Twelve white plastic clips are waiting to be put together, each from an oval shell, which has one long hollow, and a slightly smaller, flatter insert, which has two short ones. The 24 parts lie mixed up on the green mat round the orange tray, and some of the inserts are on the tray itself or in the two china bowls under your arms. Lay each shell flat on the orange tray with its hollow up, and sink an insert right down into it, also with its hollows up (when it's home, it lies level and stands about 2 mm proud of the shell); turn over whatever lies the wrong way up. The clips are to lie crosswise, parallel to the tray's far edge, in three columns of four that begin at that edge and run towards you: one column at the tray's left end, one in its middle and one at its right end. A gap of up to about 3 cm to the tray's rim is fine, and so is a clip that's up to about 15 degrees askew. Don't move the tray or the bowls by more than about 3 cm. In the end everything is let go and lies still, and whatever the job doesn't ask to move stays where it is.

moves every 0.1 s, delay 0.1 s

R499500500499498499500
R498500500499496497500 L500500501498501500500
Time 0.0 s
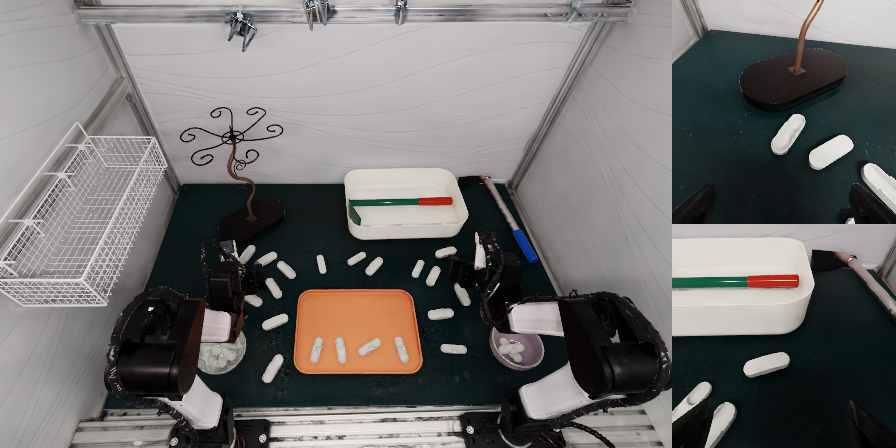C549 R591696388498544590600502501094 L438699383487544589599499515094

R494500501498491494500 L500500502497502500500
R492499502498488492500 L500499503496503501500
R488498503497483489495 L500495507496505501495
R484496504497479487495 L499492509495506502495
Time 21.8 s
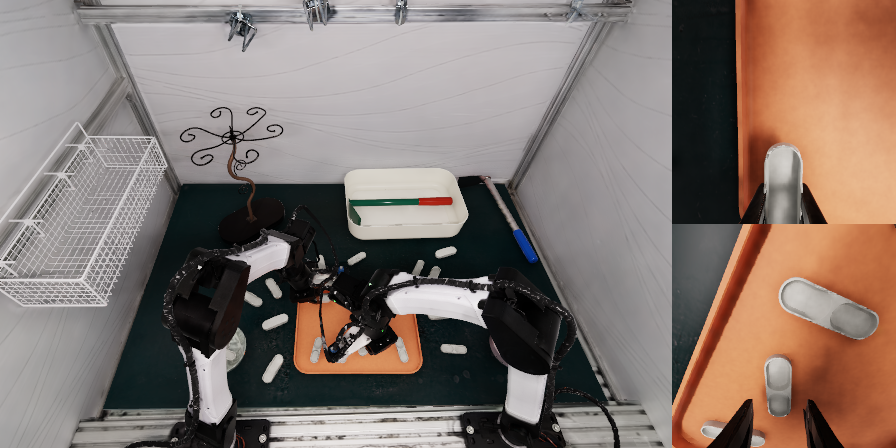C549 R524711335501600501449500586037 L492710365537593500499500400023

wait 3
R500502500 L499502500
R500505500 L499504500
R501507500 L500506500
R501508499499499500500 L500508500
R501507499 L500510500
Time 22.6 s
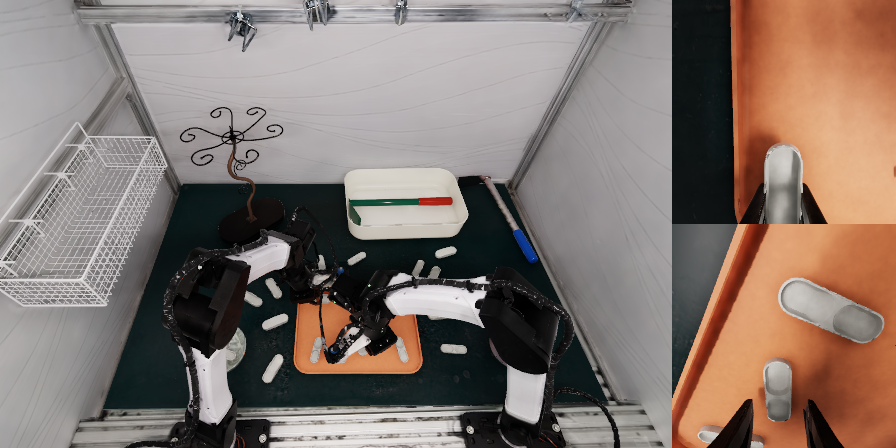C549 R524713334502600500448500586037 L491711364536593499499499400023

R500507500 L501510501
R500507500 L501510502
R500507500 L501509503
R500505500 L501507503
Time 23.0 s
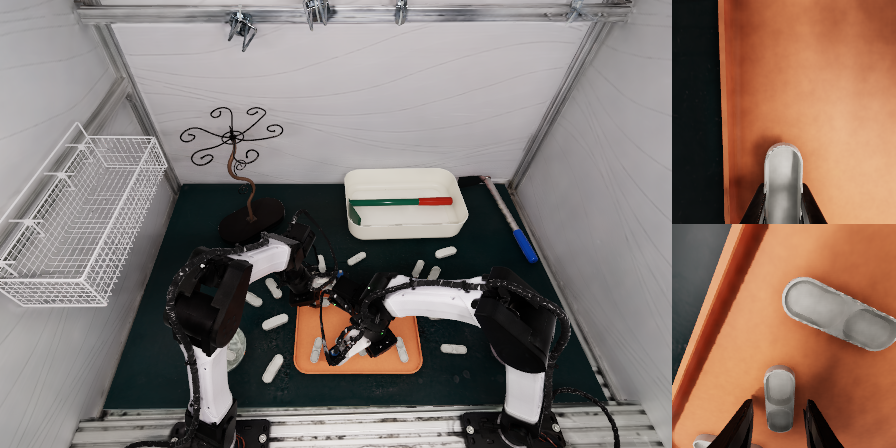C549 R524715334502600500448501585037 L491714363536593498499498400023

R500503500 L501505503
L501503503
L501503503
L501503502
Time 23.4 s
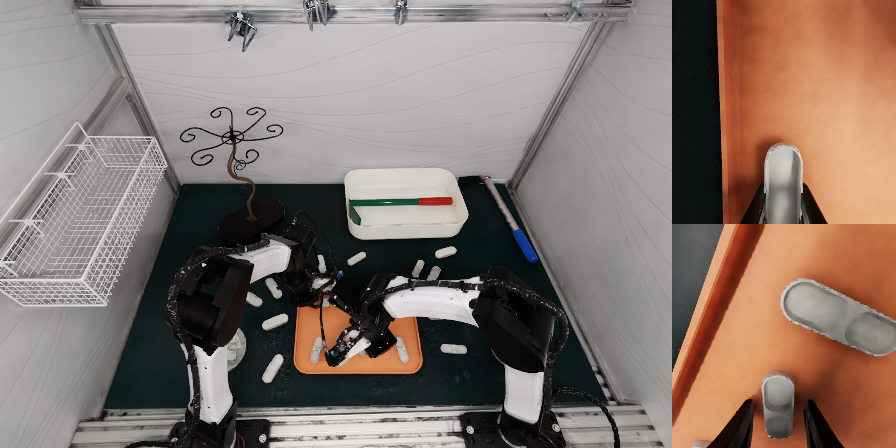C549 R524716335501600501448500585037 L491714364536593499499499400023

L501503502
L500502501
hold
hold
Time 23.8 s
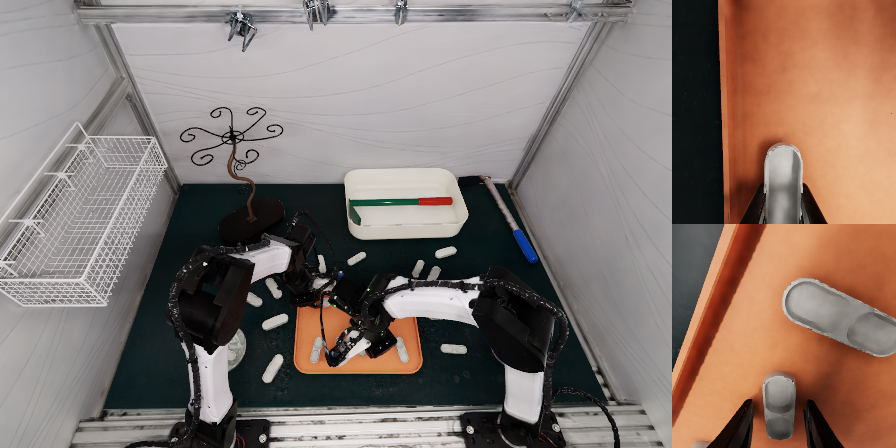C549 R524716334502600500447500585037 L491715364537593499499499400023

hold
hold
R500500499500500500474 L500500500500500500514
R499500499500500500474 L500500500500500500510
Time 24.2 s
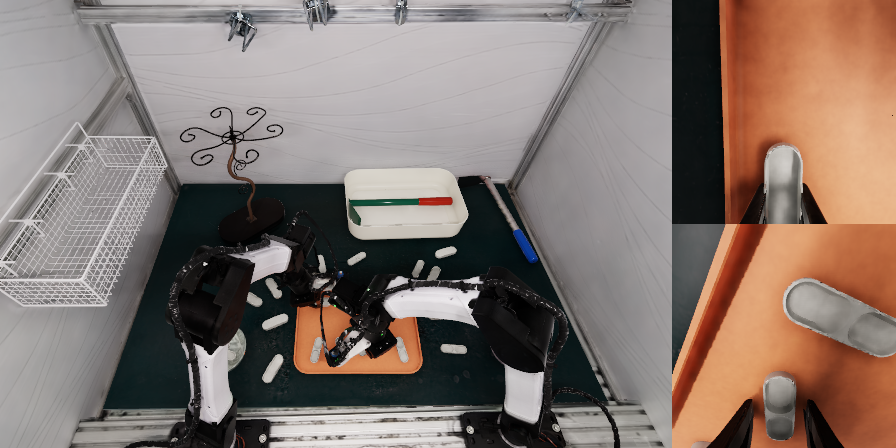C549 R524716334502600500447501585027 L491715364537593499499499400026

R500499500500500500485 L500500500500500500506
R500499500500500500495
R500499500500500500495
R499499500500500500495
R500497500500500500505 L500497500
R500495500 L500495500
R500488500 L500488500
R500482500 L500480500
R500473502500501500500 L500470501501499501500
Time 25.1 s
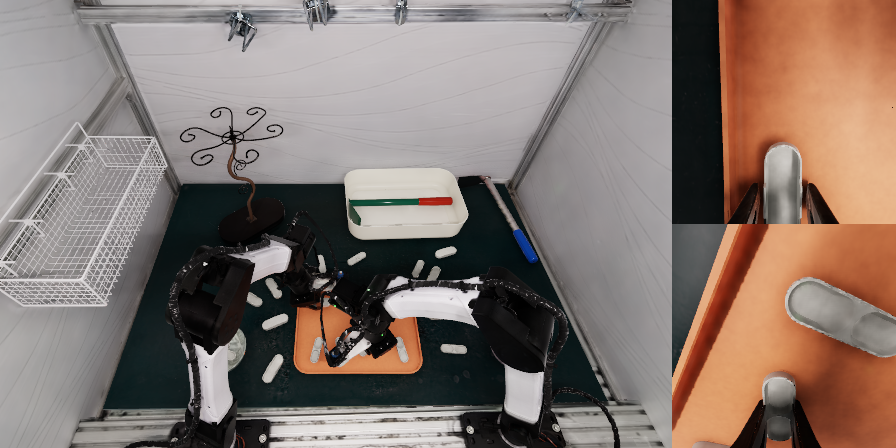C549 R525716334503600499447502585018 L491715363536593498499498400034

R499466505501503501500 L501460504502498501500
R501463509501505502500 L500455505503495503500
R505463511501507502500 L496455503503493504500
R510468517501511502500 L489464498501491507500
